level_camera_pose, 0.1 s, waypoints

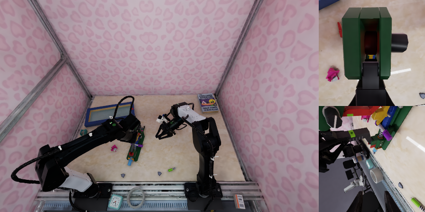R -16 731 371, -76 47 -44, 48 87 10, 32. L -178 730 365, 7 94 32, 98 0 -20, 22. Camera 884, -1 77 64, 100 2 0
R496683343424547456548587510032 L455682341507594532598500480022

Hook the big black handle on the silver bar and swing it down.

R496683343424548456549587510033 L456683341507595532598500480000
